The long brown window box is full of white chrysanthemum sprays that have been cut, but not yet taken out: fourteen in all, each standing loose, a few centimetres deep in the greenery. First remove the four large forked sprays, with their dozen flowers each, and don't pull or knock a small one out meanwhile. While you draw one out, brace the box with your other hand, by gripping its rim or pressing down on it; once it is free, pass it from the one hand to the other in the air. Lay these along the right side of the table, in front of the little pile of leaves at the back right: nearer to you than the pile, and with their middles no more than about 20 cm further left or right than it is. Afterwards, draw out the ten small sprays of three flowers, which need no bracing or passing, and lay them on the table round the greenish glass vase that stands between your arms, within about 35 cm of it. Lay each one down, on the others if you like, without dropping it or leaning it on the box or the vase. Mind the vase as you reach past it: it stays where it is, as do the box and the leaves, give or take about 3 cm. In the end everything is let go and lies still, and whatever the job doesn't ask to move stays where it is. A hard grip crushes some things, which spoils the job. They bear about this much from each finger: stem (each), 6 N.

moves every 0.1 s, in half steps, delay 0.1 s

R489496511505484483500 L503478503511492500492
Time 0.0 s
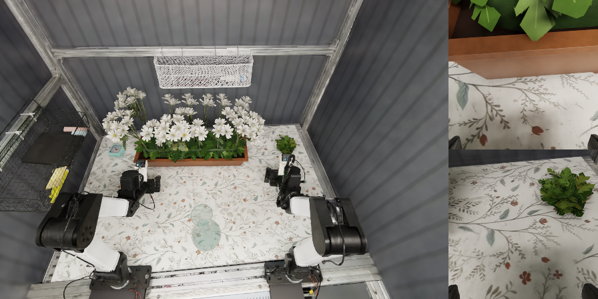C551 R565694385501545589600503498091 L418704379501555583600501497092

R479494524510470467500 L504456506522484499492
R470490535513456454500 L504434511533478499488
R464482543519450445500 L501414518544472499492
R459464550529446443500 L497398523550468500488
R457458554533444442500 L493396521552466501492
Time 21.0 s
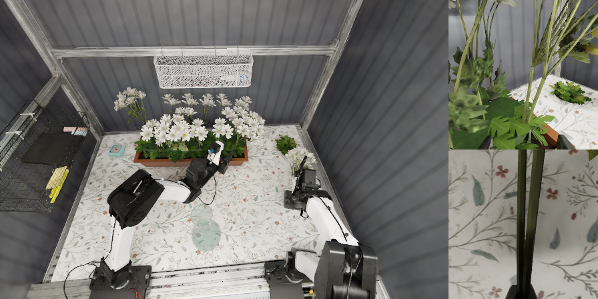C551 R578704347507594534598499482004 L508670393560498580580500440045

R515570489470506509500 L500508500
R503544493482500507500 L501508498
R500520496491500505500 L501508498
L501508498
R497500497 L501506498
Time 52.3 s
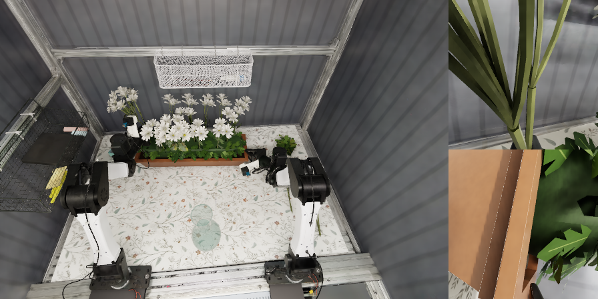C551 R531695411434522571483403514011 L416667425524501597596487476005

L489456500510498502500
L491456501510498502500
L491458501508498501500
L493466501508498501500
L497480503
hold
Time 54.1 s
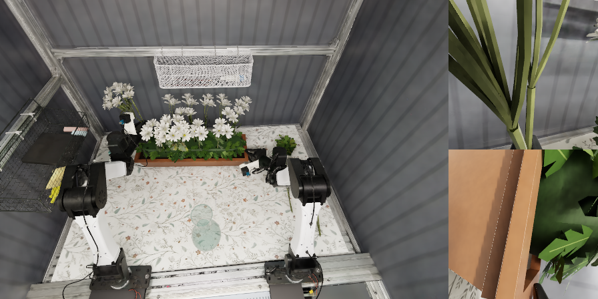C551 R531696410434525571483403518023 L414661423525498597596488475005

R564460458496502515500 L516424361500526511500
R548428434488498528500 L526428363499530513500
R510402426486494538500 L532452364491534511500
R459394419482486542500 L551472372485538511500
R431402412477480544500 L565482378481542509500
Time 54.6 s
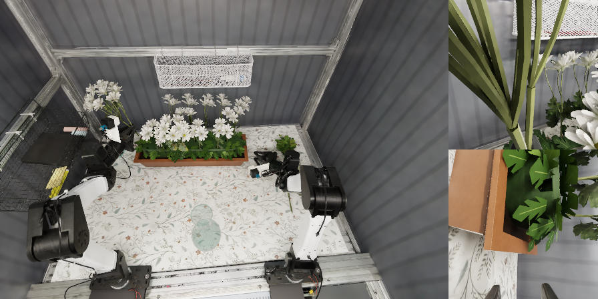C551 R539687398433524570497405530029 L416640397537495593593496462005

R425410411470480544500 L591486389480548507500
R426414414468480545500 L603490396478552506500
R430416415464482543500 L613494405477554503500
R432418414460482544500 L620488408479556504500
R432418414458480541500 L620472408483556504500
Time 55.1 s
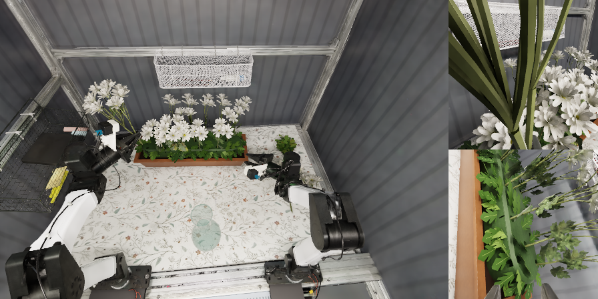C551 R525668380420515558518414548029 L431630376561499579579500439005

R434418415457480540500 L617460404487556505500
R434422415453480539500 L613458403487554505500
R436424416450480535500 L612462402487554505500
R436424416448480534500 L611466404485552504500
R436420420449480533500 L608466405484552506500
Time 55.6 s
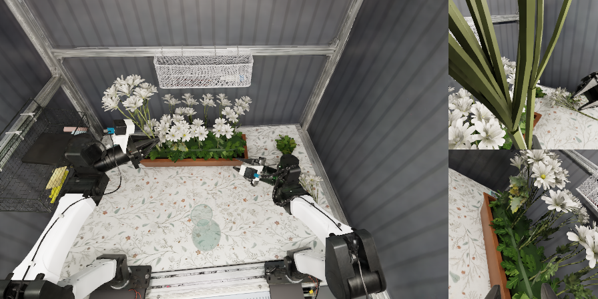C551 R512651360410508543529436572029 L454617359585502553553502415005

R434410426449482533500 L606464406486550507500
R434398435450484531500 L603462407488550508500
R433388443450486531500 L570488439486534507500
R432386451447488532500 L535516474484518506500
R425384466445490531506 L511532496484506506500
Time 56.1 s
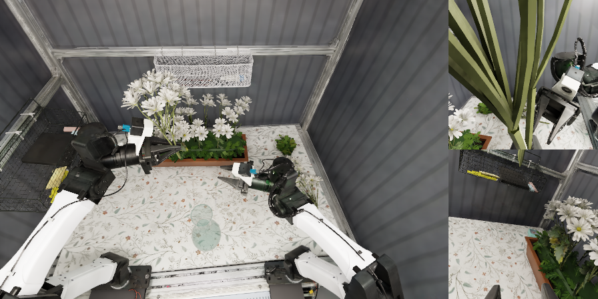C551 R498636341403503524522470593029 L473605342597504525525503403005

R423380478445492533506 L504530502486502507500
R445408501461500525500 L504526502489502506500
R471442516478506517500 L504524502489502504500
R492470525492510509500 L504516502492502503500
R494474524501508507500 L503510499
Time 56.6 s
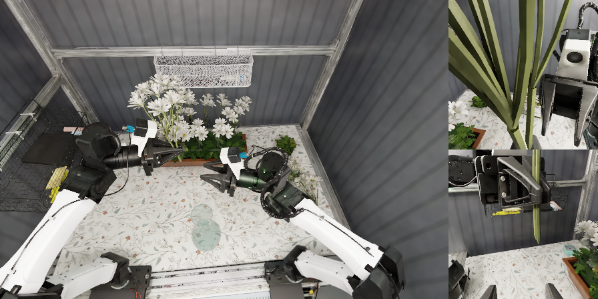C551 R487622334401497517517502599035 L473608342597507524524499403005

R495472522508508506500 L503506499
R494470519510506507500
R496470515512506507500
R499474508512504507500
R501480503511502505500
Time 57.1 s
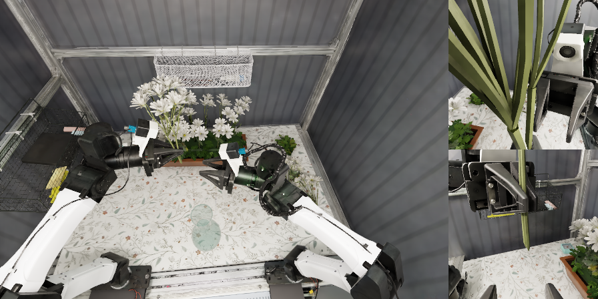C551 R487620337402496520520504598035 L474609342597508523524497403005

R500488500507500503500
R500492500
R498500499
hold
R499504497
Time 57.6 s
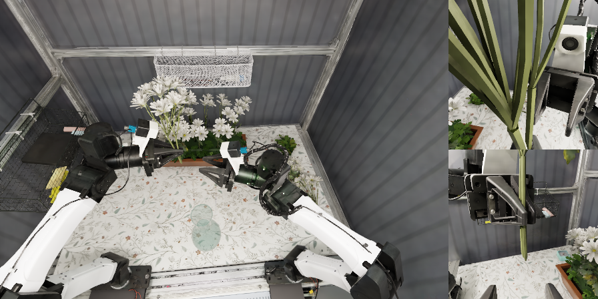C551 R487618337402493521521501598035 L474609342597508523524497403005

hold
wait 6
R473506512502504494500
R451506523504506491500
R444506528505508489500
R451504529504508491495
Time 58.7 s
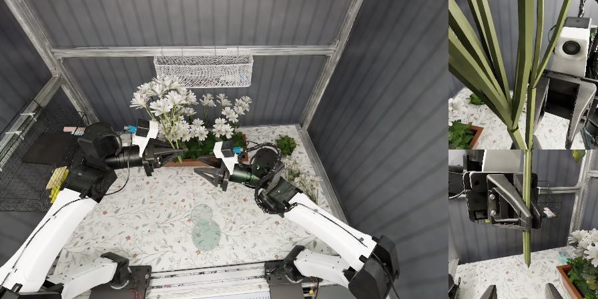C551 R482619338402495520520499598035 L474609342597508523524497403005

R460502522504506495495
R462498517503504497500
R468498513
R476494511503502499500
R480492511
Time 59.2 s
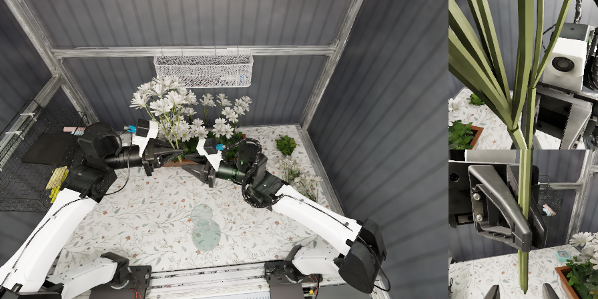C551 R473620340402498520521497598030 L474609342597508523524498403005

R485492509
R483496508
R482498506501500498500
R480500507
R484500506
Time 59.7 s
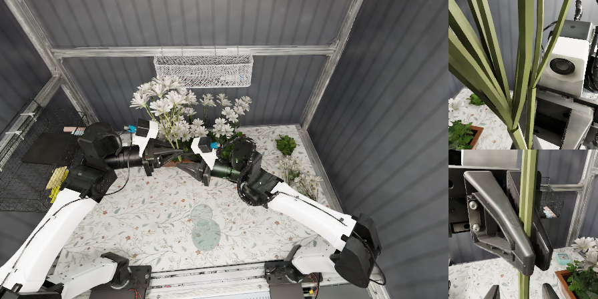C551 R470619341402498520520496598030 L474609342597508523524498403005

R491502505
R495500507
R498500506
R498500506
R498500506
R498500506
hold
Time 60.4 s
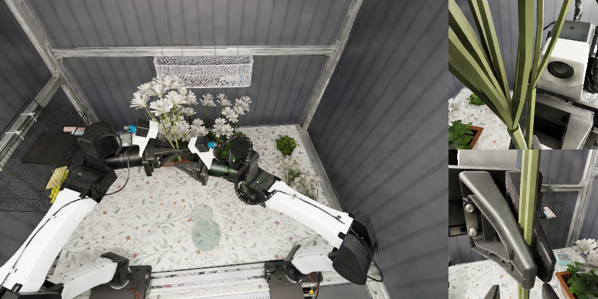C551 R469619342402499520520495598030 L474609342597508523524498403005

hold
hold
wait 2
R500500500500500500476
R500500500500500500476
R500500500500500500489
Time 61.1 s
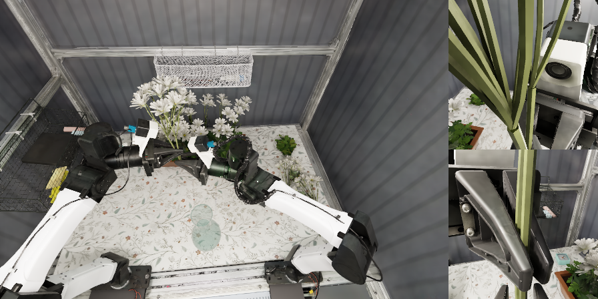C551 R468619342402499520520495598011 L474609342597508523524498403005

hold
hold
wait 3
L499500497500500500530
L499500497500500500530
L499500497500500500516
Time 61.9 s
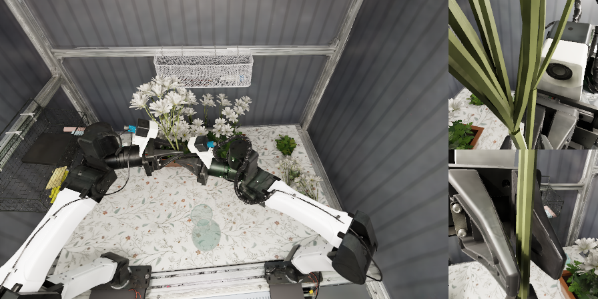C551 R468619342402499520520495598004 L474609342597508523524498403026

L501500498
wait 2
R548498486493510497500 L458508497498478504500
R593500470486520492500 L419514496498458506500
R631516463483530484500 L413548521498452504500
R647536467481538479500 L429576550502454501500
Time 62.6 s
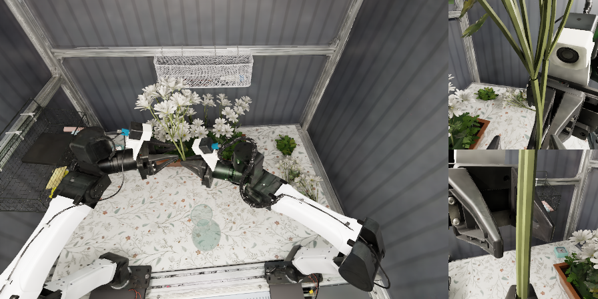C551 R475618339403502525525497597004 L467609341594508533533498406034

R633586490478540469500 L454608582499462497500
R615636506473540456500 L460612603500464496500
R607662515471540451500 L460596605508464492506
R606662513472538449500 L457578599515464491506
R612650509475536452500 L458566593522464490506
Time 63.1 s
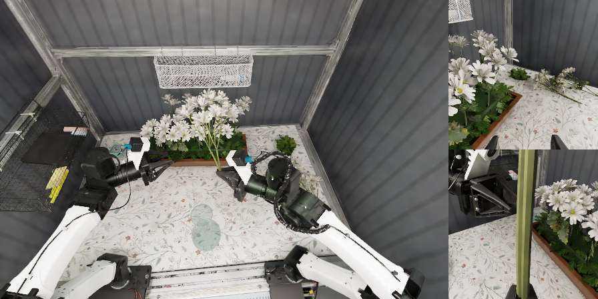C551 R500629336414520547548499588004 L458634354584511553554494416038

R615640506473534456500 L456560592524464491500
R618638505472534460500 L455562594524462491500
R617640502469532461500 L453562595524462491500
R615638497467530464500 L452562592524462491500
R613634496466528468500 L450560592523462488500
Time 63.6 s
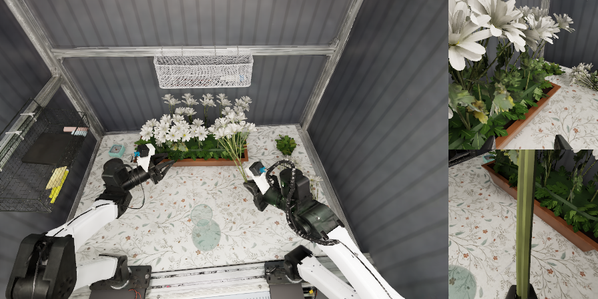C551 R523651340437547562569497573004 L452656371573507568568495427042

R610628493466526472500 L454560587514464478505
R604626490465522476500 L455560585508466466505
R599622488462520482500 L465524557508476471500
R595620491461518483500 L473486532513482480500
R589622486460516487500 L480448515519488486500
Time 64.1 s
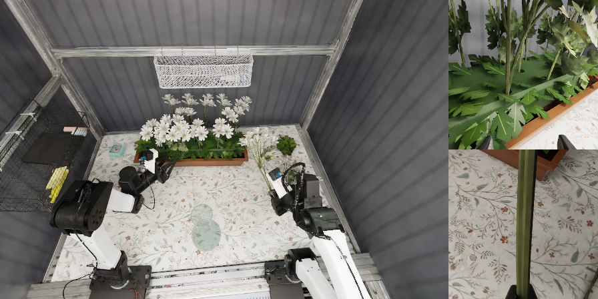C551 R549673343465569563585495552004 L447677384561505579579485440046

R582620481460516487500 L486452512517492492500
R569614471459512489500 L489468511509494493500
R560608467457512488500 L489476511506494496500
R552604459456512486500 L490480509505496498500
R548602455454512485500 L493486506
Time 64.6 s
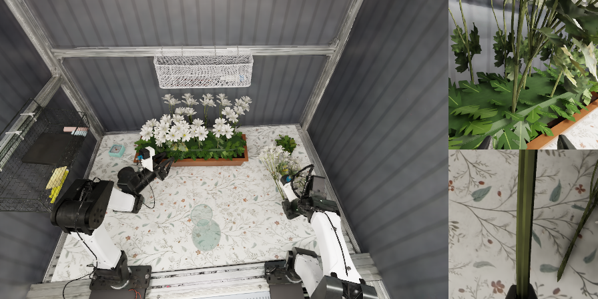C551 R566695341481588543592501539004 L445672386559497581580485442046

R533594460461508485500 L497492503
R524588469467506486500 L500494500
R512560477480504491500
R505536483489502495500
R502516486
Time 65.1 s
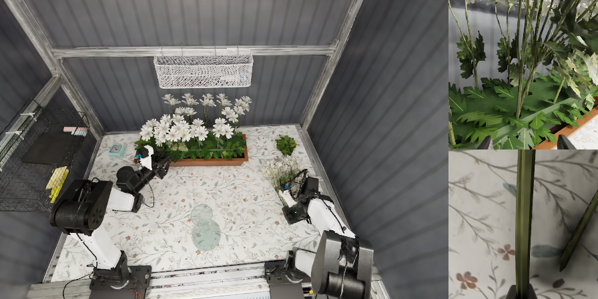C551 R572710336490597523594501535004 L445671386558495582580486442046

R498514484 L500504500
R493514482495502502500 L500506500
R491514481494502504500 L500504500
R493514482494502504500 L500506500
R493510482494502504500 L502504501
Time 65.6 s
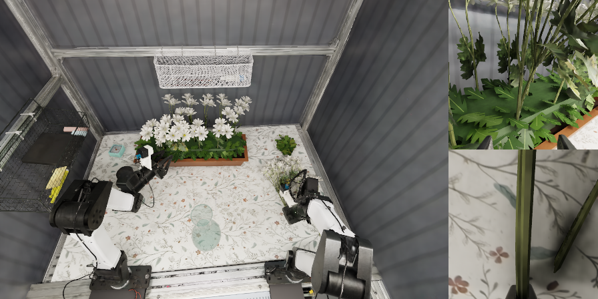C551 R573711337492597524594499535004 L444670386558495582580486442046

R494506484495502502500 L502504501
R495504487495502502500 L502504501
R495502491 L500506500
R497500492 L500506500
R499500493 L500504500
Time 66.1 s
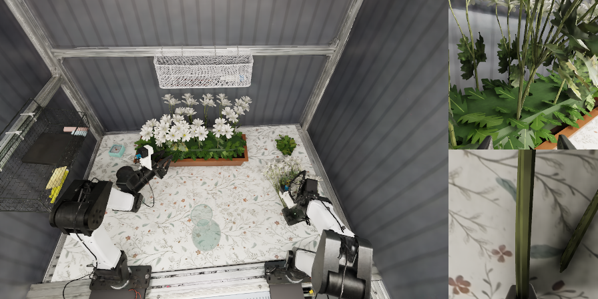C551 R572712336492597523594500534004 L444670386558495582581486442046

R498500495 L500504500
L500504500
hold
hold
R500500500500498500520
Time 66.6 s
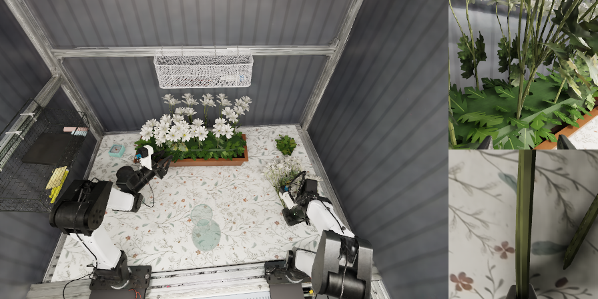C551 R572712335492597522594501533004 L444671386558496582581486442046

R500500500500498500520
R501498503502498501511
R501498507
R501498507
R501498507
